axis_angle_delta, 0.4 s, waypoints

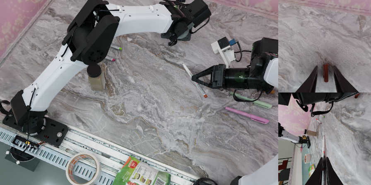R 293 -111 106, -5 87 -49, 47 -41 -78, 9. L 510 18 29, 62 17 -77, 25 -97 0, 36. Camera -84 -78 703, 40 16 -90, 38 -93 0

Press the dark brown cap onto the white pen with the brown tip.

right position: 0.0 0.0 0.0; gripper: 0.0
left position: -0.4 0.2 -1.5; rotation: 0.16 0.71 0.69 1.4; gripper: 1.6
